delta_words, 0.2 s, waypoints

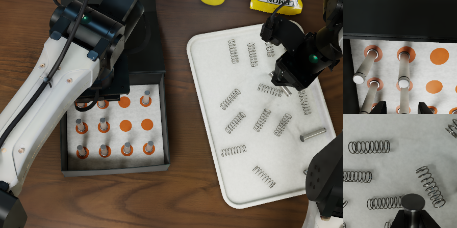R 290 784 272, -27 96 -10, 69 26 68, 10. L -48 756 226, -1 100 0, 100 1 10, 23. Camera 872, 10 96 24, 99 -11 0

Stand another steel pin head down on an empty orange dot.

R left 49 up 16 near 18 tipnear 12 cw 27 tipleft 8 close 10 L right 19 up 34 near 8 tipaway 1 ccw 1 tipright 7 open 7
